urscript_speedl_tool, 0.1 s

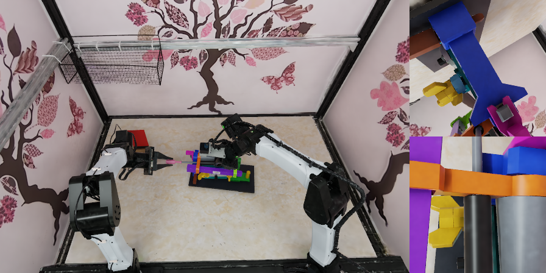R 45 739 484, -49 86 15, 3 -15 99, 15. L -142 747 491, 86 45 23, 3 -51 86, 16. Camera 894, 0 77 64, 100 0 0

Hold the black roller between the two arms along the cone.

speedl(in_tool([0.000, 0.000, 0.000, 0.00, 0.00, 0.00]), a=5) # right
rq_move(255) # right
speedl(in_tool([-0.014, -0.004, 0.025, 0.00, -0.03, 0.06]), a=5) # left
rq_move(254) # left
